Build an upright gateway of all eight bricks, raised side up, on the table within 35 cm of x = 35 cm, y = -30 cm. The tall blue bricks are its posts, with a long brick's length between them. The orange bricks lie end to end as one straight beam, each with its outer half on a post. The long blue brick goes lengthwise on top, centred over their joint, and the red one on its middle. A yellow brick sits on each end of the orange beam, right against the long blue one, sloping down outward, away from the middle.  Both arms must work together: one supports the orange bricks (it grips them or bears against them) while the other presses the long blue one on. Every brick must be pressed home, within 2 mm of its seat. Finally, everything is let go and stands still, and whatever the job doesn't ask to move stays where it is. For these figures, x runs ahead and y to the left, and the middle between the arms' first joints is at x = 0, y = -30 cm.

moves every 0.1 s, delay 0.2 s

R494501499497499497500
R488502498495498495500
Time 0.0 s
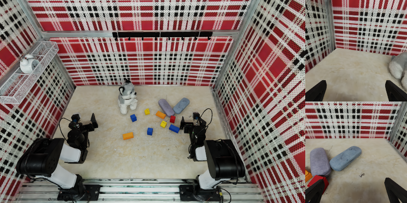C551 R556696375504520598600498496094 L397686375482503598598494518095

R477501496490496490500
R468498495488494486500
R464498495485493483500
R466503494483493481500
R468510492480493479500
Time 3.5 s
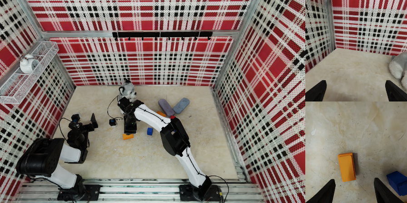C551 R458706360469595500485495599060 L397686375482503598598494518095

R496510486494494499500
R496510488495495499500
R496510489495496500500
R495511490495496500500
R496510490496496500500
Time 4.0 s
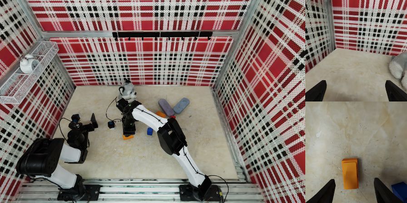C551 R456709358469595495479498598060 L397686375482503598598494518095

R497509490496497500500
R497506491496497500500
R498506490496498499500
R499506490496498499500
R499506490496498499500
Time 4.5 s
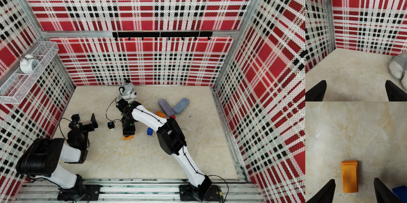C551 R456710358468594494477498597060 L397686375482503598598494518095

R499506491496498499500
R501505492497498498500
R501503496
R501499499
R500497501
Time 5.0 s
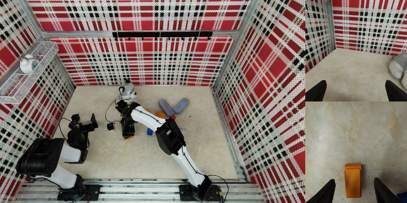C551 R455712356468594491476501597060 L397686375482503598598494518095

R499495502
R498496502
R499496502
R499497502
hold
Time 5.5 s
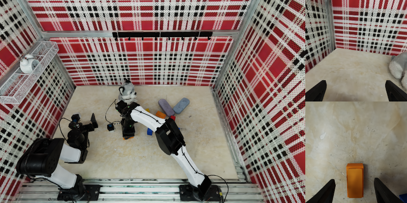C551 R455712356469595490475502597060 L397686375482503598598494518095

hold
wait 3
R500507499
R500512499
R500514498
R501516498
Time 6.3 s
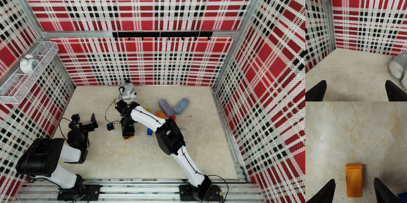C551 R455712356469594490475501597060 L397686375482503598598494518095

R500515499
R500516499
R500516498
R500517498
R501517498
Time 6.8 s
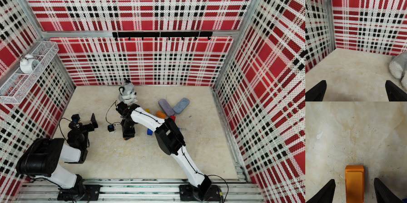C551 R455715356469594490475502597060 L397686375482503598598494518095

R500515498
R501513498
R501511498
R502511497
R502511497
